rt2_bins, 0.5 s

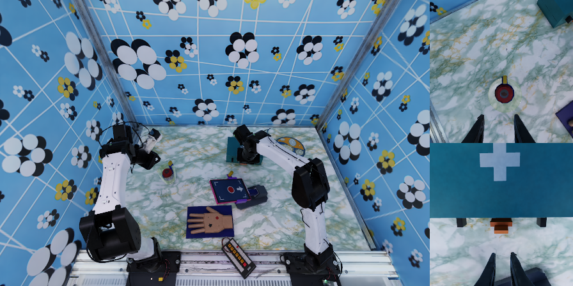R 419 -82 94, 28 -2 -96, -10 -99 -1, 16. L 349 324 216, 50 -29 -81, -51 -86 -1, 33. Camera -119 67 883, 64 0 -77, 1 -100 0

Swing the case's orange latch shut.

0 126 129 117 129 137 127 255 128 128 128 128 128 128 161
